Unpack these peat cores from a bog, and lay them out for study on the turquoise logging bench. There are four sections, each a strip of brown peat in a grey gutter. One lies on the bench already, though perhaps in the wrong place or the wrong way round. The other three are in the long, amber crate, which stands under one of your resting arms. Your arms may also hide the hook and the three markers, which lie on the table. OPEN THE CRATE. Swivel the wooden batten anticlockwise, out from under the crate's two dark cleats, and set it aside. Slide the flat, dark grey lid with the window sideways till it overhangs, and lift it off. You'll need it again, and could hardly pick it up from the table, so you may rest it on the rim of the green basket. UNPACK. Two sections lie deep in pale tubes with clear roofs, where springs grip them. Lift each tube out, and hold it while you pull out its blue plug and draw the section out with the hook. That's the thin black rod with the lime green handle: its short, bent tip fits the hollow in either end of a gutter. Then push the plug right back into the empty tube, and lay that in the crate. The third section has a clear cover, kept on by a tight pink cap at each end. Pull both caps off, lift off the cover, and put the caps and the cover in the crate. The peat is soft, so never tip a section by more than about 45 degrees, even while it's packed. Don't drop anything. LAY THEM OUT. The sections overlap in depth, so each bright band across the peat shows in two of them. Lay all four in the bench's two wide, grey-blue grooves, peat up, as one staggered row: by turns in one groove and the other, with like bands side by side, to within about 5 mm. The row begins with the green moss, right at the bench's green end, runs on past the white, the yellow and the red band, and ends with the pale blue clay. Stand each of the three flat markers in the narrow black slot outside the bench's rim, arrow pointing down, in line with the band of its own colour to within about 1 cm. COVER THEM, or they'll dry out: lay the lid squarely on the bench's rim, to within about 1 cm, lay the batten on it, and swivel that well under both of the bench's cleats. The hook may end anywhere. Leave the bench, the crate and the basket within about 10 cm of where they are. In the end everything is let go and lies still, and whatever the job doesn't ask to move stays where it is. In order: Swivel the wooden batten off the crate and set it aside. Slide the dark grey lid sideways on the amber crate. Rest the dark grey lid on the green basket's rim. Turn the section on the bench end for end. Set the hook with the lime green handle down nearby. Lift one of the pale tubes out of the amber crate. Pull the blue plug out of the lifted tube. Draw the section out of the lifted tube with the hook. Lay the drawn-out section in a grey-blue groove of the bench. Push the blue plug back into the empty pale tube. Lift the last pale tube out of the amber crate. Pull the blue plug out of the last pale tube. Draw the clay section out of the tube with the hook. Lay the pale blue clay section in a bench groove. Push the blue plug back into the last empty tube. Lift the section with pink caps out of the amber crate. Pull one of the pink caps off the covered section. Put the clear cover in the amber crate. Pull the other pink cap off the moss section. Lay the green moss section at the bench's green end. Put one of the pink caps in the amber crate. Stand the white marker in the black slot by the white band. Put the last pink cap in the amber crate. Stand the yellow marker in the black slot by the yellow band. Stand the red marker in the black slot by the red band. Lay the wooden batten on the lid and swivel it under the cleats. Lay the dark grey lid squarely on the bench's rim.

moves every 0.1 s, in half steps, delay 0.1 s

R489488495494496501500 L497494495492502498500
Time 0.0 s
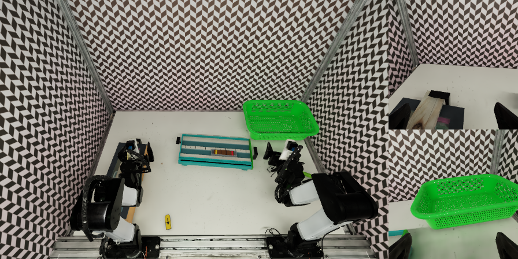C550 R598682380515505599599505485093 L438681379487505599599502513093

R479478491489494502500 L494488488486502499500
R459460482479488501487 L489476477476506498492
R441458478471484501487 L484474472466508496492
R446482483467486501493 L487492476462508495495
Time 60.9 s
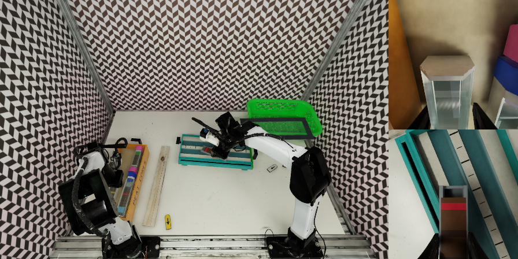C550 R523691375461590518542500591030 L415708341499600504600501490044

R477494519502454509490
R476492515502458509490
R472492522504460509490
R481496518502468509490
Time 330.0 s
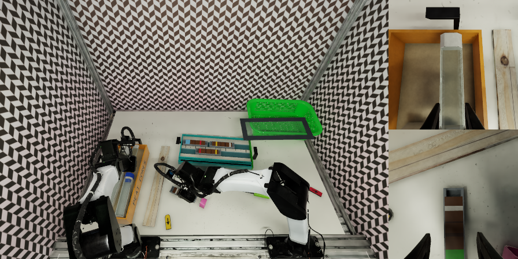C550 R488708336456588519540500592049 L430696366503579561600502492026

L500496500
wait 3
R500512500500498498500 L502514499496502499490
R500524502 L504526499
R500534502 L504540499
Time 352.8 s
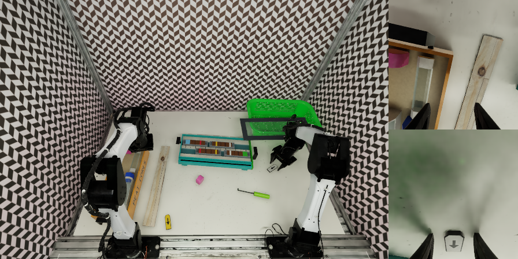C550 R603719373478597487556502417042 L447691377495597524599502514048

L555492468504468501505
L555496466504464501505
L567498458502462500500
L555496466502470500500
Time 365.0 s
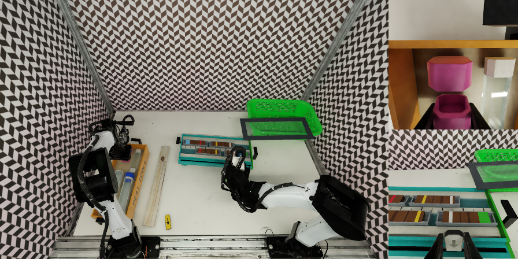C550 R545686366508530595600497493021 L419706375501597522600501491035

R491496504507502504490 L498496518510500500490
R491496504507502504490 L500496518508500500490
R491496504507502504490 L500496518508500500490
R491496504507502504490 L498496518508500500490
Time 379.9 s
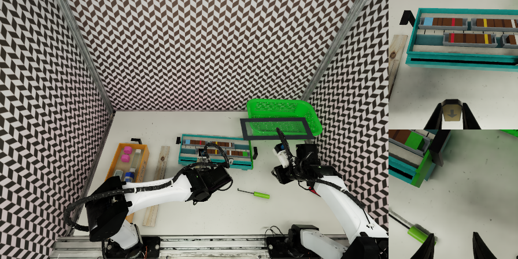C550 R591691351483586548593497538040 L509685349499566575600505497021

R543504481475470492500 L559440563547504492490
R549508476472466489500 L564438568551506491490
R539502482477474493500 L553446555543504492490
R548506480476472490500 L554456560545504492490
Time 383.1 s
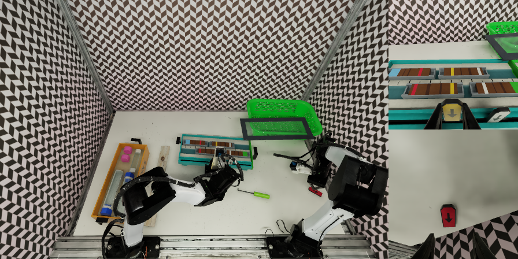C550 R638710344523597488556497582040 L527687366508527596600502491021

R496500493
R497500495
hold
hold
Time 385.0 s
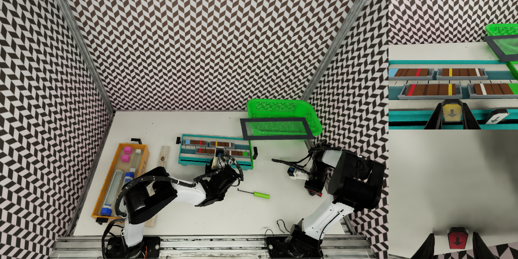C550 R638719341521596483557502582040 L528687367509526596600500491021

R504504511 L497538497
R504504509 L495538497499500506490
R503502507 L495538497499500506490
R503500507 L495538497499500506490
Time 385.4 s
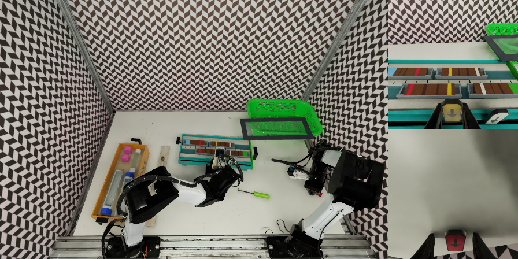C550 R638719341521596484557501582040 L528688367509526596600500491021

R503500507 L497538497499500506490
R503500507 L497540497496500507490
R503500507 L497540497496500507490
R503500507 L497540497498500508490
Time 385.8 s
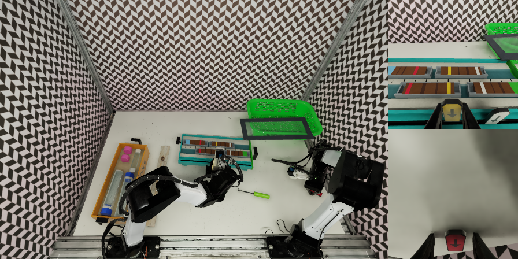C550 R638719341521596484557501582040 L528689367509526596600500491021

R501500506 L497538497499500506490
R503500507 L497534497499500506490
R503500507 L495530497499500506490
R503500505 L495528497499500506490
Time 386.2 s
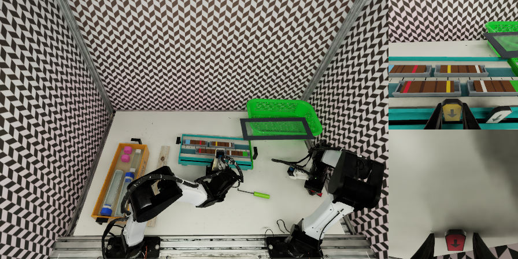C550 R638719341521596484557501582040 L529690367509526596600500491021

R501500504 L495528497498500508490
R501500504 L495530497496500507490
R501500504 L493526496496500507490
R501500504 L495518497
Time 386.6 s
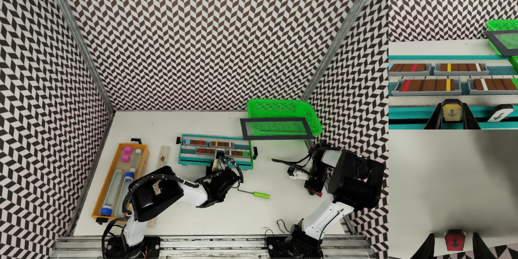C550 R638719341521596484557501582040 L528692367509526596600501490021

R501500504 L497510497
R503500503 L499506498
R503500503 L499504498
R501500502 L499504498
R501500504 L499504498
L499504498
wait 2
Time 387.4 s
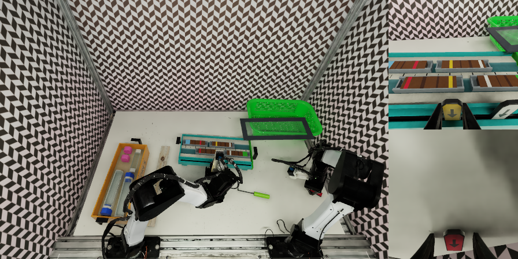C550 R638719342521596484557501582040 L528693367508527596600502491021

hold
hold
R500500500502500500469 L500502500500498500516
R500500500502500500469 L500502500500498500516
R499500498500500500484 L500500502500498500512
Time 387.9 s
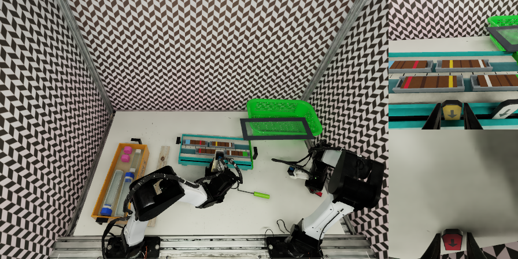C550 R639719342522596485557499582024 L528694367508527596600503491029

R495500495498500501489 L500496502
R494500492497500503489 L501492502
R496500493497500503489 L501492502
R496486493 L500490498
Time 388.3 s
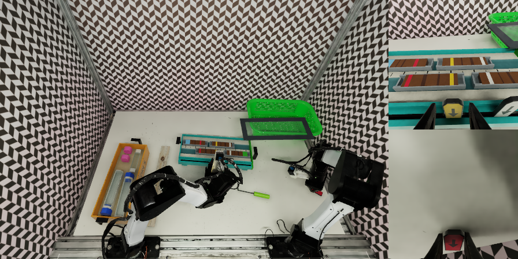C550 R639719343523596486557498582021 L527695367508528596599504491036

R494470492 L502486492
R482462490501504506490 L501482486
R471456485504506509490 L501478478
R449446482511512515490 L499470469
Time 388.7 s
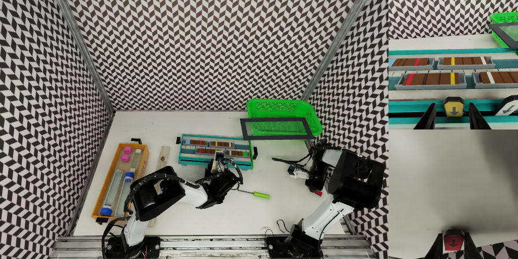C550 R638718342521597486557500582021 L527695366507528596600504492036

R429442477514518520490 L497460462
R434454474510516519490 L495460470503500495500
R422460474509516523490 L486464480499500496500
R414464474509518525490 L474472490495498497500
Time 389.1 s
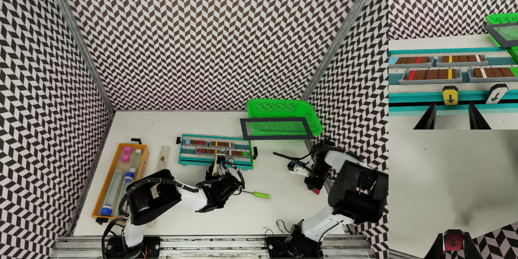C550 R631710342514599494563496578021 L528692361508528596599504491036

R405460476513520526490 L467472492492498498500
R400456481516522526490 L455472491488500497512
R399456483516524526490 L443476491482502498512
R401460485516526526490 L434484493478502499506
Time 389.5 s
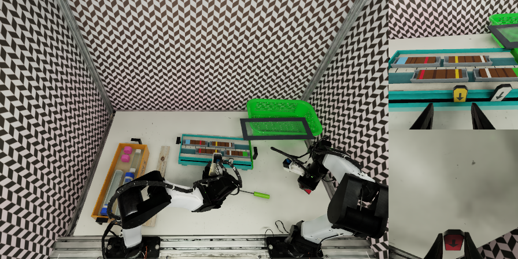C550 R619705341503600502568496573021 L523689360507531595600504492044

R402464487516526526490 L426492491471502499512
R404466488516526526490 L419504485469504501512
R406466490516526526490 L410514481465506502507
R430474492511522521490 L435516481470506503500
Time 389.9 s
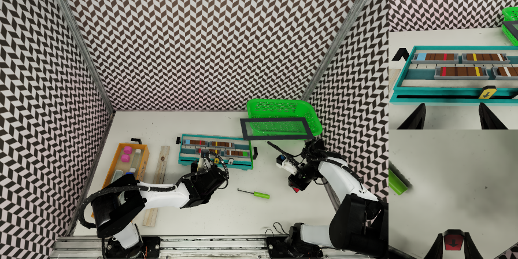C550 R605699341493599514575496566021 L510686360505541591600503493059

R433474495512522519490 L439518480471506501510
R429474498514524520490 L437524479469508503510
R416470501520524521490 L421526477465508502506
R437474504517522516490 L439516482473506500500
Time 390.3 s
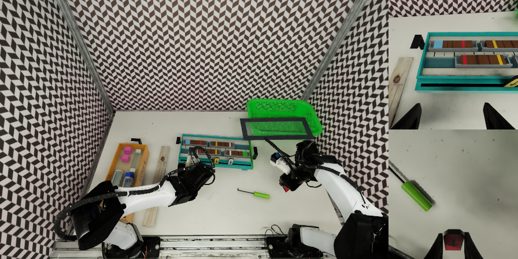C550 R593696340486597521580499560021 L498688358504554584600503494069

R440472511519524517490 L445520479473508500500
R437472516521526517490 L442530476470510503500
R422468517525526518490 L423534476466510504500
R447472516522524513490 L443522479473510502500
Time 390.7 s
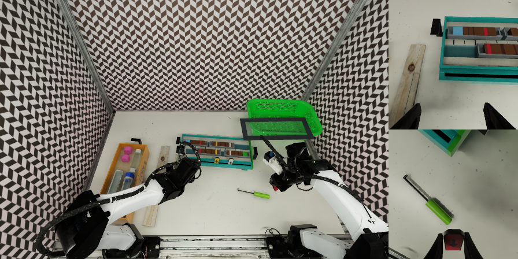C550 R582693341480594529584501555021 L486691357502564577600502495069

R451470524524528512490 L450526478473514502500
R447472527526530512490 L448532476471514501500
R430466529530530513490 L432540476467512502500
R450468527528528513490 L452528476475514500500
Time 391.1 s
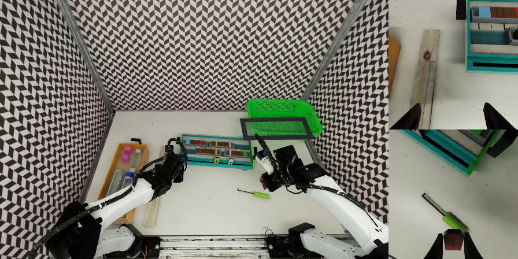C550 R571690341478590538587501549021 L475695356500574567600503496069

R455464535530532513490 L460532476476516498500
R450464538532532514490 L458540478474516498500
R432458537536530514490 L445548479469514499500
R451464536530528513490 L463536481478514499500
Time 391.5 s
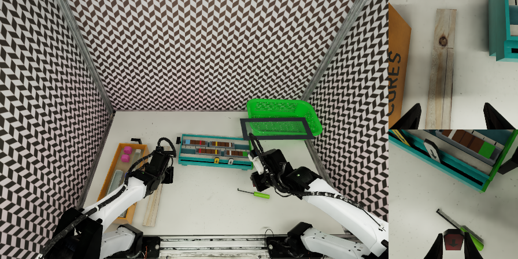C550 R561687343477585548590500543021 L464701354499582557600503497069

R451462542532532514490 L488540483482516498500
R442454546536534514490 L501542486488516497500
R426450546540532515490 L500546490490514498500
R420440553545534519490 L500528498497510497500
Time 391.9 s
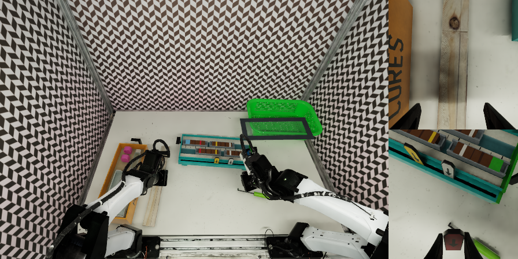C550 R551688345480580557593498536021 L459708351499588548600504494069

R418430561548538522490 L507508506501508494500
R420426561548538522490 L512494511506508493500
R418426561548536522490 L510492509505506495500
R420428559550536522490 L509494506503506495500
